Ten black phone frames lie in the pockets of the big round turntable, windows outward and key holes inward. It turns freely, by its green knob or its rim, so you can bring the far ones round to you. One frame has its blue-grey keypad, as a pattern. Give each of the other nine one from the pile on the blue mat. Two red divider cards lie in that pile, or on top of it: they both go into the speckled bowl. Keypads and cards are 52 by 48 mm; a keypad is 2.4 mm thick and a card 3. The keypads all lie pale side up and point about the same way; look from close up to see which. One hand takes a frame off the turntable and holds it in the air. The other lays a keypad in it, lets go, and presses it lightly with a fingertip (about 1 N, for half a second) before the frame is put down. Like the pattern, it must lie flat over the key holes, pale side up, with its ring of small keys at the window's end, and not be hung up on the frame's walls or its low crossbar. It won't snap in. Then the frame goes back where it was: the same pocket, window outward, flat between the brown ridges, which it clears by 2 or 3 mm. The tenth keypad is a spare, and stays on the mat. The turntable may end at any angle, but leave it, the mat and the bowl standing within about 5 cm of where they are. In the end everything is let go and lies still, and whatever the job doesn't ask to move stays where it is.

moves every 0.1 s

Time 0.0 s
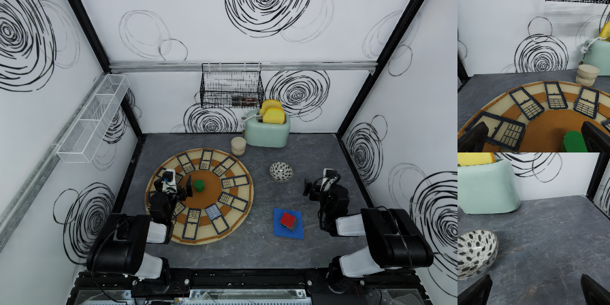C550 R596697376501532595600507497095 L447683371511508599599500489094

R497500497497498498474 L499501498499498497481
R494499494494495497474 L497502495497496494481
R488497489490491494486 L495503491495492488488
R484494486487487491500 L493504487493489483500
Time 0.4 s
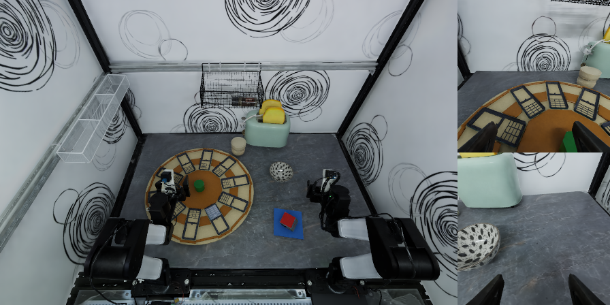C550 R595696373499537593600504499070 L446682370507509599600494493076

R480496484483484489500 L492508484491487480500
R477500481480482488500 L489513484488486478500
R476506478477481488500 L488518483486485478500
R476509475475481487500 L488521483485484477500
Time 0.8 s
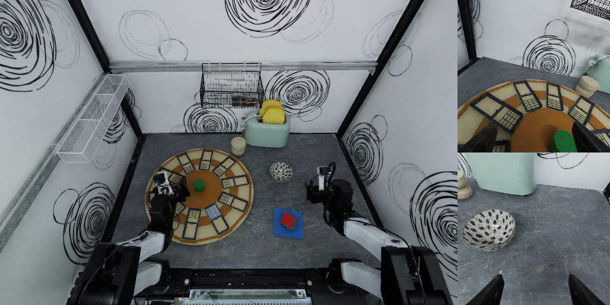C550 R589693369490551586599494514070 L444681366498514599596474506076

R477509473475481487500 L489522482485484477500
R477506472476481487500 L488522482485484477500
R479504472477481488500 L487519483485484478500
R479503472478482488500 L488516484486484478500
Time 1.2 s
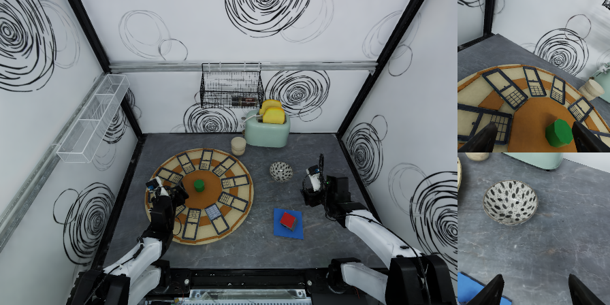C550 R583694363484569571594488533070 L442685360489527596587455523076

R480504472478482488493 L490513485487484478500
R480506471478482488493 L490513484487484478500
R483509471478483487500 L490513483487484478500
R484509471478483487500 L490511482487484478500
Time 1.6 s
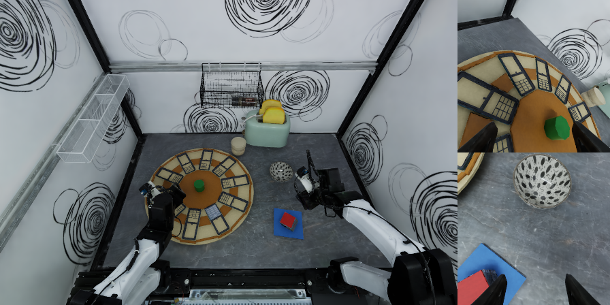C550 R575695357481583553585486551064 L439688356483539590571441539076

R485509472479483487500 L490511481488484478500
R486509472479484487500 L490510481488484478500
R486509472479484486500 L490511480488484478500
R487508472480484486500 L489510481488484478500
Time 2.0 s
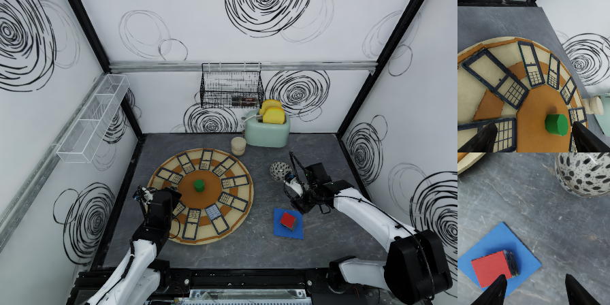C550 R569698350485593532573489567064 L437690351480552583551433554076

R487506473480484487500 L491509481488485477500
R489506472480484487500 L493508481489485477500
R489506473479484487500 L495508480489486477500
R490507473479483486500 L496508480489486477500
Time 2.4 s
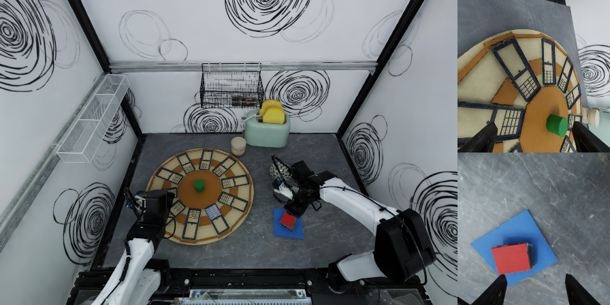C550 R564701344492599512560495580064 L434692346480564574527431567076

R494516477483487489500 L496507480489486476500
R497525480488491492500 L497507480489486476500
R502519485492495495500 L498506481489487476500
R503512489495497496500 L499506480489487476500
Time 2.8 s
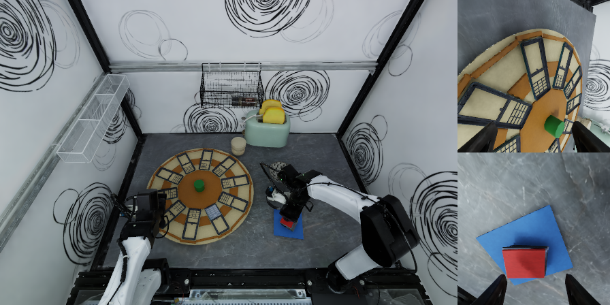C550 R562707340499600502553499585064 L431693341484573566501433574076

R503504494497498498500 L500506481490488477500
R502501494498498498500 L501508482489488476500
R502502493497498498500 L503510484489488476500
R503502493497498498500 L504509486489488476500
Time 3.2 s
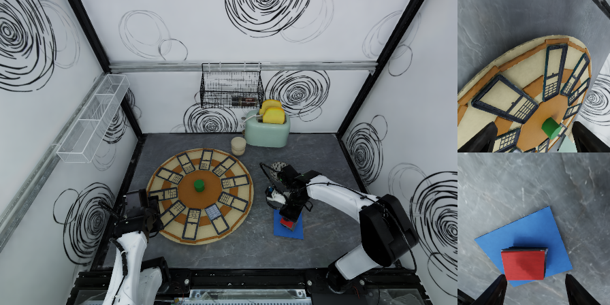C550 R561707341499600502552499585064 L428696337492582557477443579076

R503502493497498498500 L506509488490488476500
R503501493497499498500 L506508490490488476500
R503501494497499498500 L506508492491488476500
R502501496 L507507494491488476500
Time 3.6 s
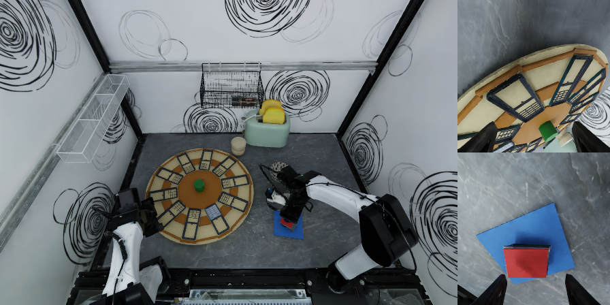C550 R562708339500600500551500586064 L428700334503587548455458579076

R501501498 L508508496491487476500
L509508497491487476500
L508508497491487477500
L507505498493488479500
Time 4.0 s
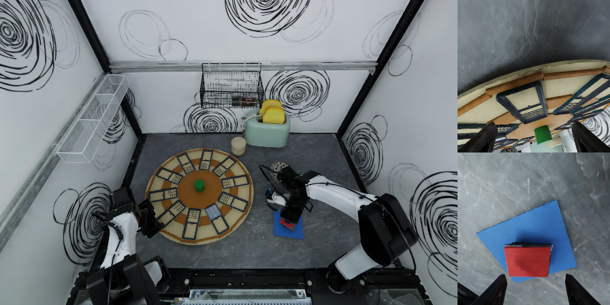C550 R562708339501600499551500586064 L428705334516590541438477575076

L507503498494490482500
L508503498494491483500
L508503498493490483500
L507504498493490483500
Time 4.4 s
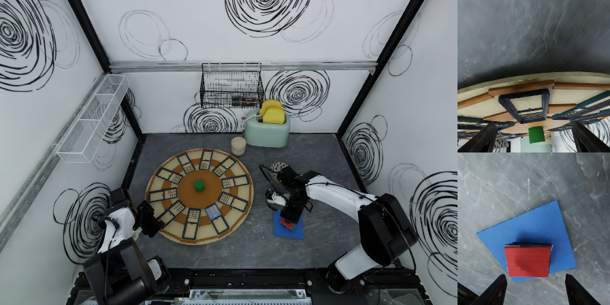C550 R562708339501600499551500586064 L429707334525589538429490570076

L506501498495493487500
L506498498497495490500
L506496499498498493500
L505496498498498495500
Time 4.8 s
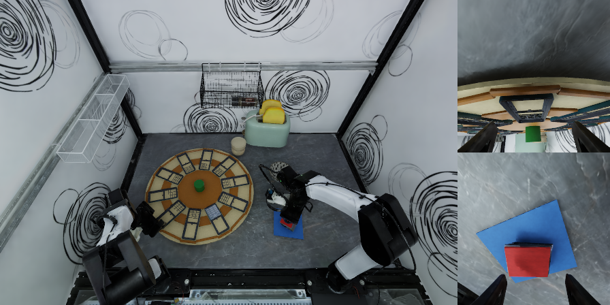C550 R562708339501600499551500586064 L429708334529588538426495567076

L505496498498498495500
L505497497498498495500
L504497497498499496500
L503499497498499497500
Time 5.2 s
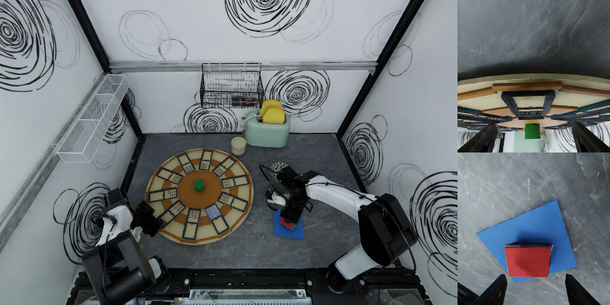C550 R562708339501600499551500586064 L429707334531587538425498566076

L503500497
L502501498
hold
hold
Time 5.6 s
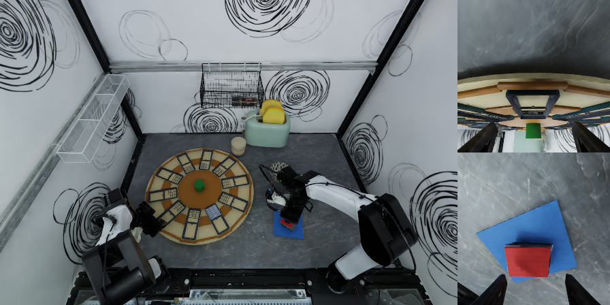C550 R562708339501600499551500586064 L430707334532587537425500566076

hold
R499503498501501501476
R498506495501501501476
R498508493501501501487
